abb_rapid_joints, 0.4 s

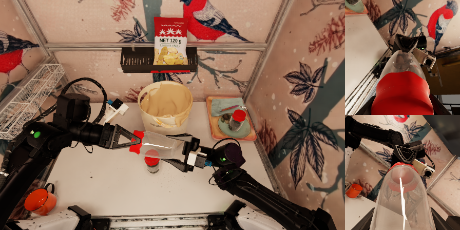R joints 38 52 30 46 -45 -24, 151 -39 377, 8 95 29, 74 -25 63, 66. L joints -28 65 85 -55 61 -30, 154 59 410, -5 -95 -31, -47 -24 85, 65. Camera -127 -40 841, 67 -3 -74, -3 -100 1
T_ROB_R: MoveAbsJ [37.6,51.8,30.1,46.2,-45.3,-23.8], vmax, fine, tool0;
T_ROB_R: g_MoveTo 65.7;
T_ROB_L: MoveAbsJ [-27.6,65.5,85.4,-55.4,60.9,-30.3], vmax, fine, tool0;
T_ROB_L: g_MoveTo 65.1;

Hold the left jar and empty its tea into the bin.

T_ROB_R: MoveAbsJ [37.8,52.2,30.4,45.7,-45.3,-23.1], vmax, fine, tool0;
T_ROB_R: g_MoveTo 25.6;
T_ROB_L: MoveAbsJ [-28.1,65.6,84.1,-52.9,60.8,-13.8], vmax, fine, tool0;
T_ROB_L: g_MoveTo 24.7;
